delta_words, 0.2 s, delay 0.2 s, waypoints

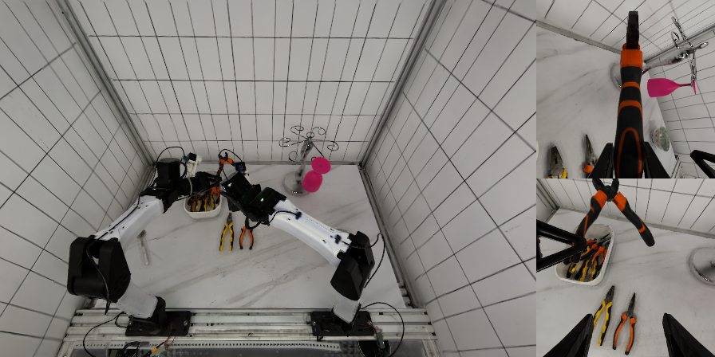R -87 634 467, -24 65 72, 96 4 27, 66. L -191 657 544, 74 41 54, 60 -76 -25, 24. Camera 899, 0 76 65, 100 0 0

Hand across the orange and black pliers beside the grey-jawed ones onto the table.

R right 20 up 50 away 10 tipaway 1 ccw 3 tipright 1 close 1 L right 60 up 60 near 10 tipaway 15 ccw 4 tipright 14 close 24
